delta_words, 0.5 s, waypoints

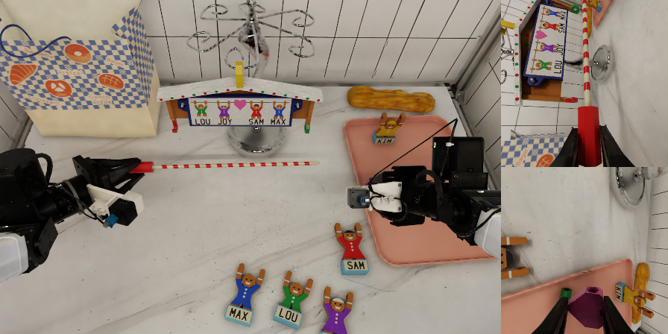R 248 609 356, -35 74 57, 0 -61 79, 35. L -206 558 367, 72 26 65, 2 92 -39, 20. Camera 714, 1 83 56, 100 -1 0

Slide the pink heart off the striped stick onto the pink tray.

R right 33 down 39 near 35 tipnear 29 ccw 1 tipleft 2 close 35 L down 1 tipaway 0 close 20
